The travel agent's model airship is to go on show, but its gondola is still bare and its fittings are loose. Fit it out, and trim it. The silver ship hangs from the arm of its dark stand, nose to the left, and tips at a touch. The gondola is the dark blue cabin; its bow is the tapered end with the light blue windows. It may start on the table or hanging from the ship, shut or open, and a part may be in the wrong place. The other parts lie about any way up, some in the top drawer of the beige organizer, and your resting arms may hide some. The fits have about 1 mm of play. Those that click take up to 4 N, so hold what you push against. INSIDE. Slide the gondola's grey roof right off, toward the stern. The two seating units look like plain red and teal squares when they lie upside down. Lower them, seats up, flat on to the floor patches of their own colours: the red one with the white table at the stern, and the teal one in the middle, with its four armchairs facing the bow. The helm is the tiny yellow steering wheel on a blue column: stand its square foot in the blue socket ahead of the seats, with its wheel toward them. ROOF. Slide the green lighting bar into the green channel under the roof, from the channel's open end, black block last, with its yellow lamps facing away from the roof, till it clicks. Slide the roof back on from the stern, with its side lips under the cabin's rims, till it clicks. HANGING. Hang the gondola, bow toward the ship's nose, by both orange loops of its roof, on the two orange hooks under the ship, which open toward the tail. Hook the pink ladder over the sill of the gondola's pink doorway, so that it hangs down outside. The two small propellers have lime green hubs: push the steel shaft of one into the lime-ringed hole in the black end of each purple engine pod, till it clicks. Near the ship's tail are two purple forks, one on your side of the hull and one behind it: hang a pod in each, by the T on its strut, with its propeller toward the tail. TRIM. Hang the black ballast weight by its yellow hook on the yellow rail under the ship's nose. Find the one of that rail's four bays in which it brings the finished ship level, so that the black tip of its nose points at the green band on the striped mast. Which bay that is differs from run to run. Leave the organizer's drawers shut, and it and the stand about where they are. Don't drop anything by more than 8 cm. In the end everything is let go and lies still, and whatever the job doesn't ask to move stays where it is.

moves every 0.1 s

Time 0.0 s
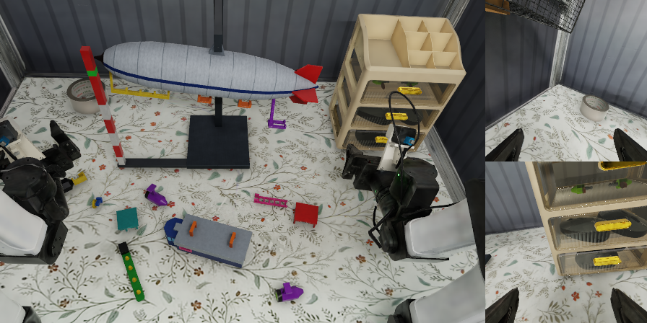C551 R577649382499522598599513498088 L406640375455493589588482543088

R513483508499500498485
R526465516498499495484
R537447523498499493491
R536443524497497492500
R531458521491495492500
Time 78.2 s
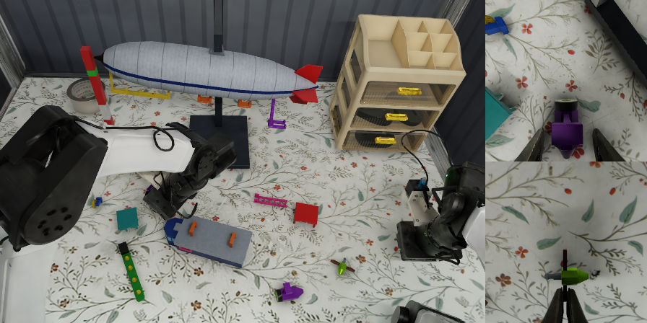C551 R590671333500597525600500499002 L466676362456584531555498584046

hold
hold
L499500499500499500466
L499500499500499500466
L500500499500499500482
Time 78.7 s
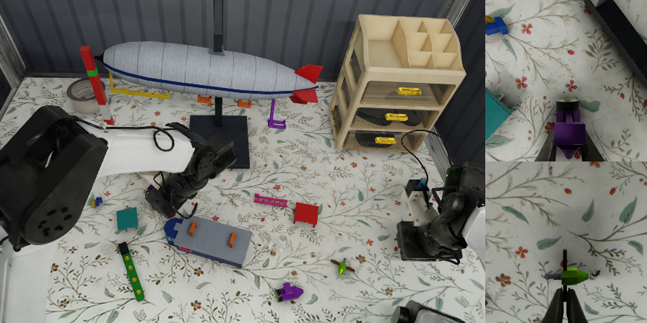C551 R590671333500597525600500499002 L466676362456584531555498583021

L500500499500499500491
L500500499500499500491
L500500499499500500491
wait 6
L500489500
L501479501501500499490
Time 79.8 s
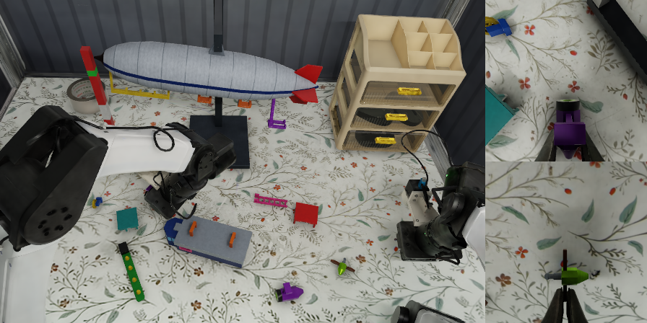C551 R590671333500597525600500499002 L466676361455584530555500584021

L504469498501501493490
L508461494502502486490
L511456489503504478490
L512456485502505473490
L513462484501506471490
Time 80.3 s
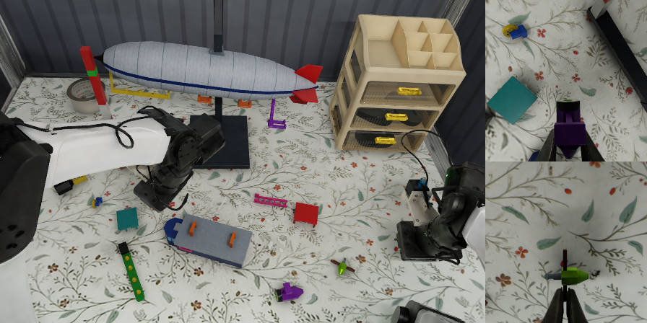C551 R590671333500597525600500499002 L466663357470590531555490583021

L517466487500507470490
R486496503503499505499 L518470490500508471490
R471492506506498510499 L519470492501508472490
R463490508507497513499 L518473494501508475490
R457490507506497516499 L518472496502508476490
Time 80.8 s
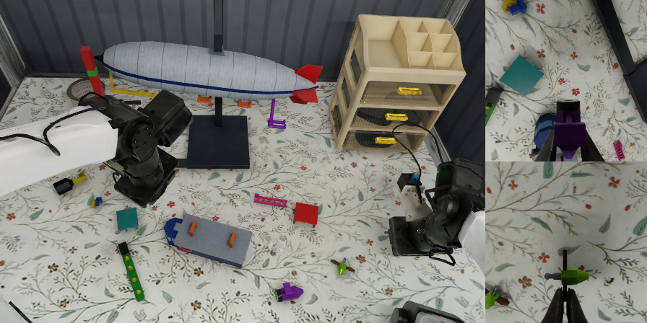C551 R583668336494595532600505504002 L468654353498596529553477581021

R454492505505498518499 L518470498502508476490
R457493504504499518499 L517471498503508477490
R456492505505499519499 L517469499503508476490
R455492506505499519499 L519469500503508475490
R457493506505499518499 L519470501503508476490
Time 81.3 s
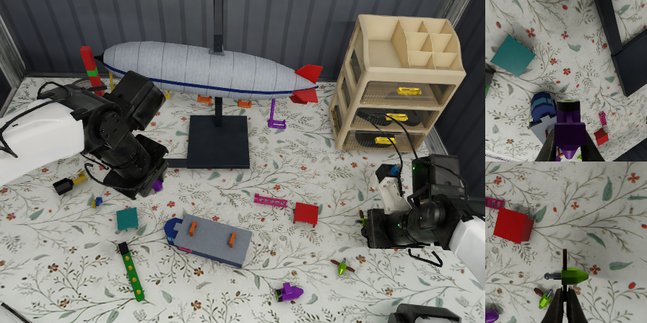C551 R566663338475589538597523511002 L469647351520595526550468581021

R457493507505499518499 L520470501504508476490
R456492508505499519499 L522469502505509475490
R459492508505499518499 L521469502505508475490
R458491510506499518499 L522470503505508475490
R457490511507499518499 L522471502505508474490
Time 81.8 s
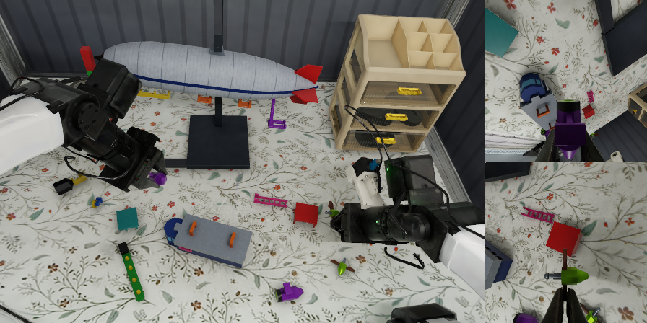C551 R550659341457580542590539517002 L472642351541588522544460580021

R459490511507499517499 L522471502506508475490
R459488512508499518499 L522471502506508475490
R458487514508499518499 L523469502507508474490
R460487514507499517499 L522470502507508475490
R458485515508499518499 L521470501507508474490
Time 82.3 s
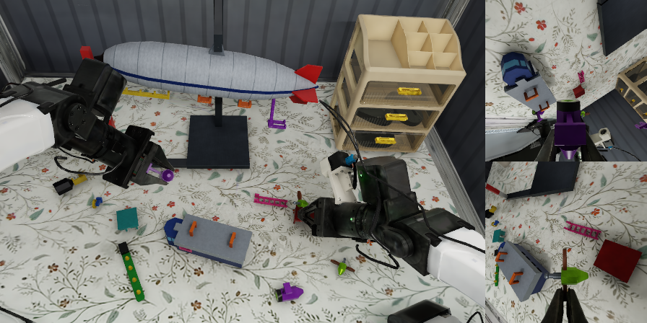C551 R534654343441567546580554525002 L476639351560578517537454581021

R458485515509499519499 L521469501507508473490
R461486514509499517499 L520469500508508474490
R460482516510499518499 L519467499508508473490
R459479518511500519499 L518465498507508472490
R462480516511500518499 L516465498507507474490
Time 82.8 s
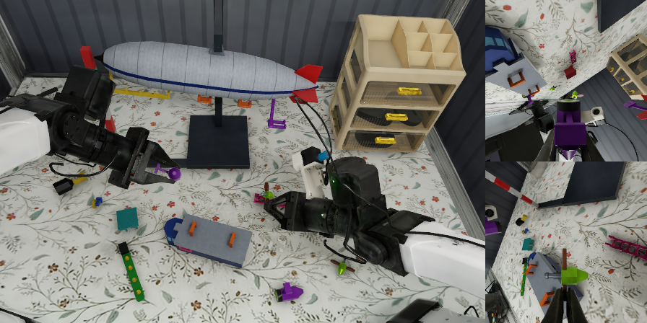C551 R517651346427552545568566532002 L479636351577562513528448581021

R462479516512500518499 L514464496507507473490
R461475517513500520499 L513462495507507473490
R463476516512500519499 L511463494507506474490
R462474516513500520499 L510460494507507473490
R463470516513500520499 L509460492507507473490
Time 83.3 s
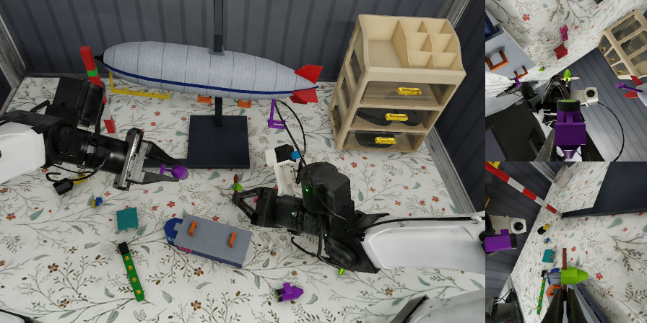C551 R502650349418536545554574539002 L481633349590543510517446582021

R464468516514499520499 L507460492508507474490
R475467514512500517499 L506463493509507480490
R479467513512501515499 L505466495510506485490
R482472510510501513499 L505469496511505489490
R481478509509501512499 L504473496510505491490
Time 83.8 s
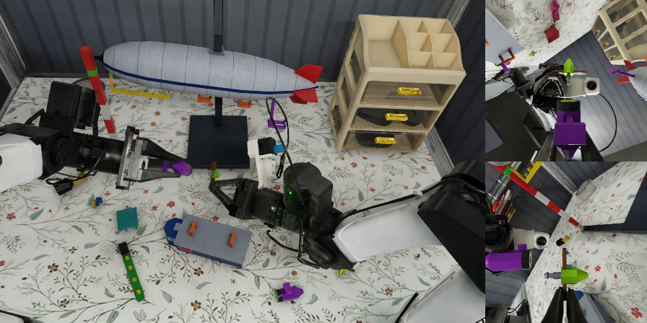C551 R492643352413519546542577547002 L482629349595531508511445583021

R485483508507501510499 L503476495510505492490
R489485507506501509499 L503477495509505492490
R491484507506501508499 L502480496508504494490
R491486506506501507499 L501487497506502496490
R491488505505500507499 L501494499504501498490
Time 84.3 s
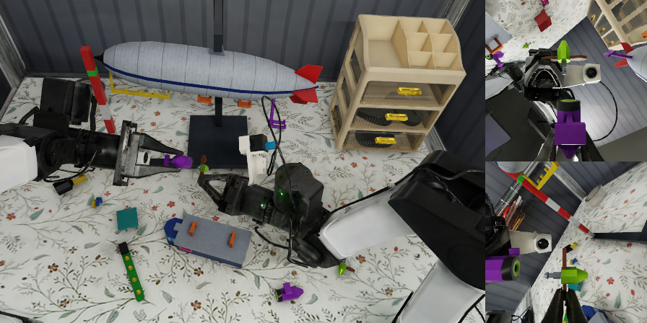C551 R487641353412512546537578550002 L483623347597524507510439578021

R491490505505500506499
R494491504504501505499
R497492503504501505499 L500502501
R499493502503501504499 L500503500
R500495503503501503499 L500503500
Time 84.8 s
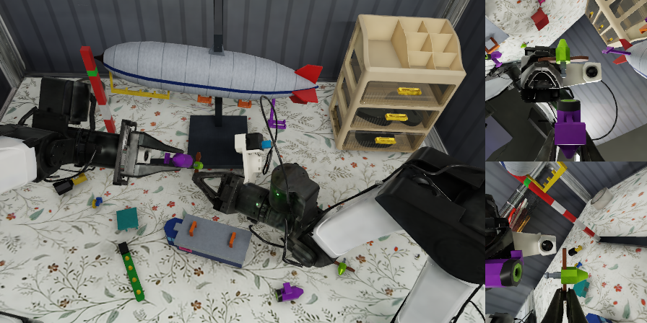C551 R485639353411507546533579552002 L483622347597523507510437577021

R500495503502501502499 L500503500
R501496503502501502499
R501497503
R501498502
R501499502
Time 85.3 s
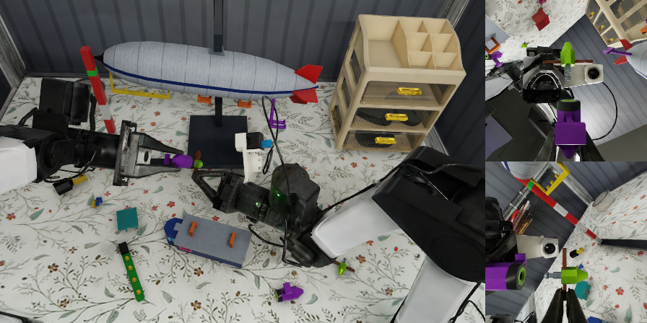C551 R485639354411505546532578553002 L483622347597523507510437577021

hold
hold
hold
hold
R499498498
R497495496
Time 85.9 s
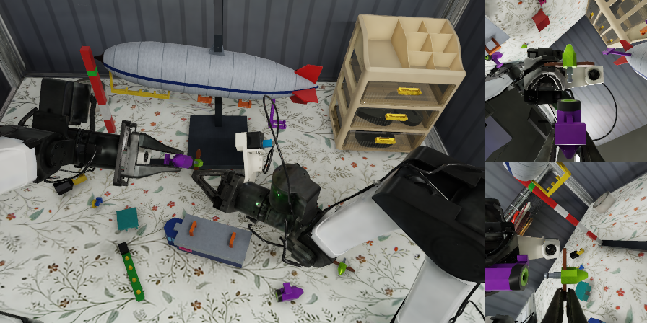C551 R485638354412505546532578554002 L483623347597523507510437577021

R497493495
R496490493501500500499
R497490493
R498492495
R499494497
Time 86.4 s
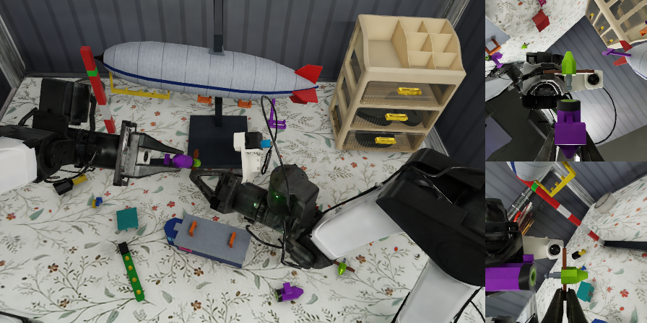C551 R484637353412504547532578554002 L483623348597524507510437577021

R500495497
R499495497
R499495497
R499496497
R500497498
